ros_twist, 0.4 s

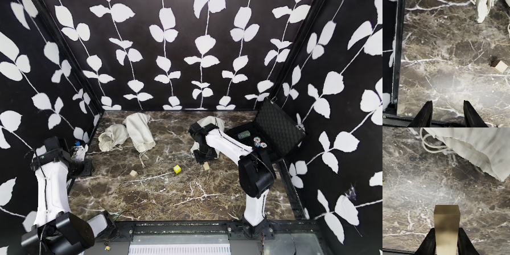R 287 -119 100, -1 -4 -100, 27 -96 4, 24. L 212 406 173, 32 4 -95, 14 -99 0, 40. Camera -120 -39 877, 63 -1 -77, -1 -100 1

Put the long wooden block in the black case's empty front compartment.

right_twist: {linear: {x: 0.058, y: -0.098, z: 0.007}, angular: {x: 0.00, y: 0.01, z: 0.02}}
right_gripper: {position: 0.018}
left_twist: {linear: {x: 0.000, y: 0.000, z: 0.000}, angular: {x: 0.00, y: 0.00, z: 0.00}}
left_gripper: {position: 0.041}
